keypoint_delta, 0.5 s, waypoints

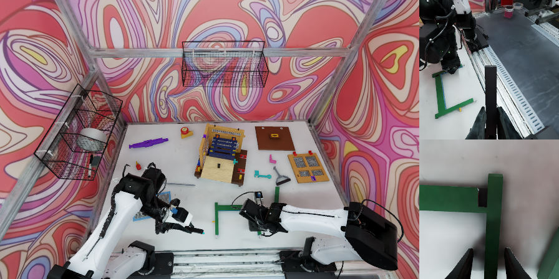R 198 890 271, 0 95 30, 100 -2 4, 36. L -69 669 185, 80 52 -31, -38 3 -92, 12. Camera 905, 0 77 63, 100 1 0

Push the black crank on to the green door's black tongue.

R501497471502485540502485535 L498498494503498504494501482
